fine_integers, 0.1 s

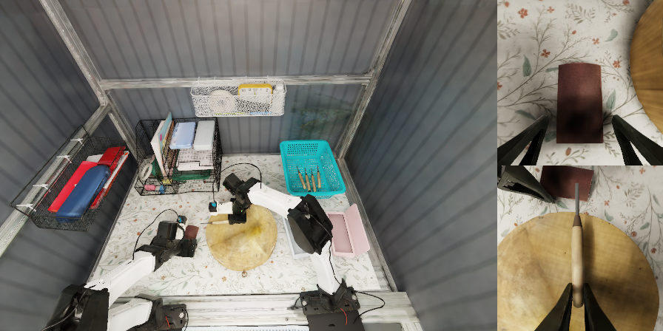R 308 29 77, -5 39 -92, 100 -3 -7, 14. L 254 235 19, 48 -12 -87, -25 -97 0, 89. Camera -100 -36 899, 65 -3 -76, -8 -100 -3
30836,2856,7686,-20204,-19302,-3443,1386,25419,23453,1897,29529,-3765,7828,8870

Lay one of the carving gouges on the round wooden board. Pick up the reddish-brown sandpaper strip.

30520,3263,6933,-19875,-19329,-3447,0,27748,22902,4343,28489,-3533,10525,8980
